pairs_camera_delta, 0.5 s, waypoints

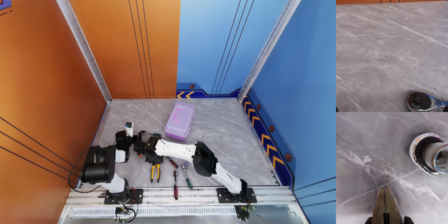R -71 300 854, 4 54 84, 100 4 -8, 27. L -229 135 945, 16 -43 89, 99 9 -13, 93. Camera 873, -1 -65 -76

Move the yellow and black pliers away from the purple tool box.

R: position x=-6 y=+11 z=+8 rotation rx=-0.2 ry=-1.4 rz=+0.5 grip=-27 | L: position x=+0 y=+0 z=+0
